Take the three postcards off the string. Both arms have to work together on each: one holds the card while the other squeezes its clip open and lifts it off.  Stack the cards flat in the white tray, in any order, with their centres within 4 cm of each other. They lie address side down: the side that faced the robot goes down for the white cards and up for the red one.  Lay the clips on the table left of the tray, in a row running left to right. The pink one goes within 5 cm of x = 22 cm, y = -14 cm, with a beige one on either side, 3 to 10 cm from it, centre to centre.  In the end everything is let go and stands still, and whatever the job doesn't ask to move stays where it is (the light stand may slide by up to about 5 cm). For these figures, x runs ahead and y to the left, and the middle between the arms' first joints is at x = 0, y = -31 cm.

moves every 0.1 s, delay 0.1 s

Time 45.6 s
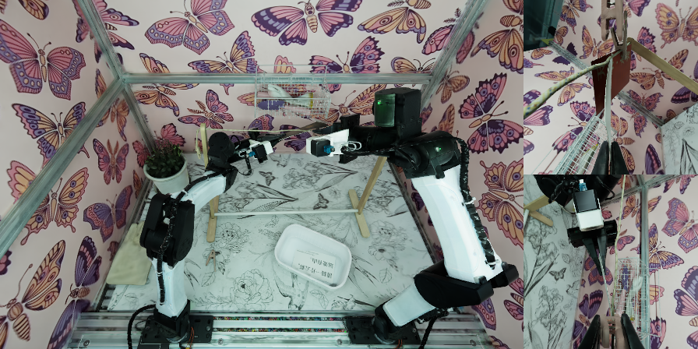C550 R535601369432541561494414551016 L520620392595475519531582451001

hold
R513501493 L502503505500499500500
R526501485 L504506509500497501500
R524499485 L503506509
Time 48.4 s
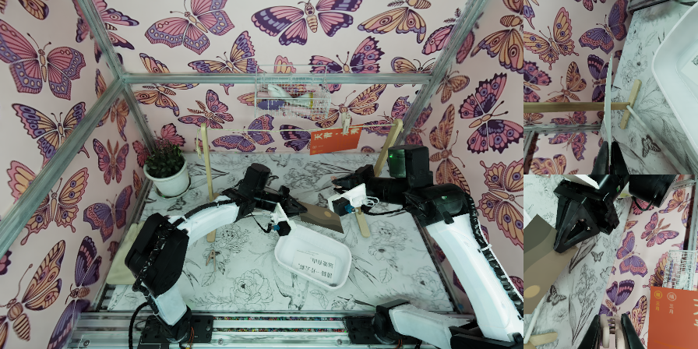C550 R552632354438556555473419552016 L537664351594534493466591477001

R505511499501500496500 L504518477503506513500
R504509499501500497500 L502516481502505512500
R504509499501500497500 L501514484502504510500
R504510499501501497500 L503511484502505509500
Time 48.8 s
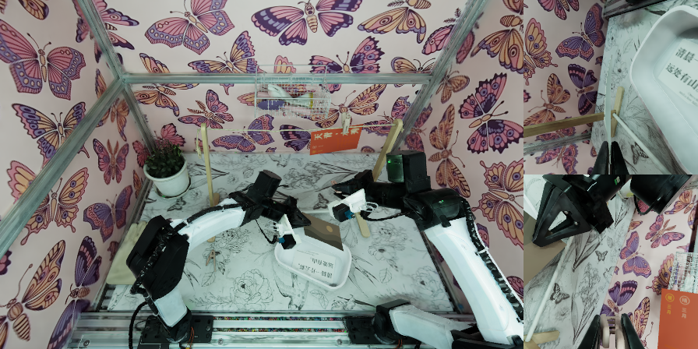C550 R552636353439557554470420551016 L539669344588546490453587484001

R504508499501501497500 L504510483502505508500
R504507499 L502508486501504507500
R504506500500501497500 L502507488501504507500
R504506500500501497500 L501506488500504506500
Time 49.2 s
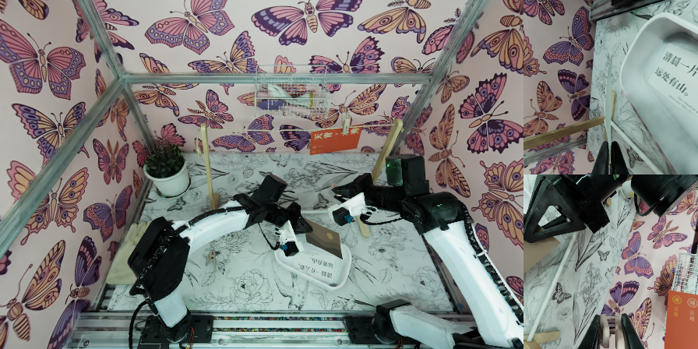C550 R553638352439558554469420551016 L540672340585552489447584489001

R504506500500501497500 L502505488500504506500
R504508500499501497500 L502506488500504506500
R504506500500502497500 L501505490499503505500
R504504500 L501504493499503503500
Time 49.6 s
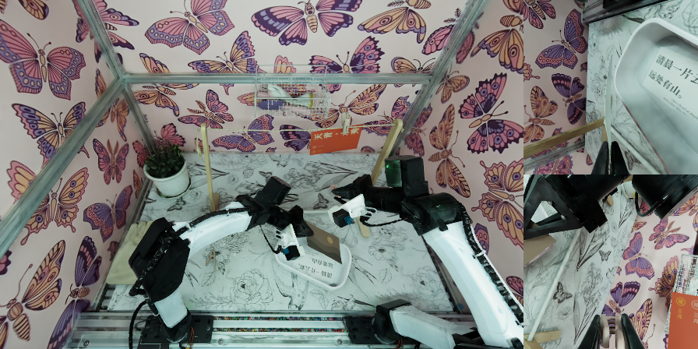C550 R553640352439559554467420550016 L541673338582556488443582492001

R504503500 L500503495498502502500
R503502500 L500502495498502502500
R503502501 L500502495498502502500
R503503501 L500502495498502502500
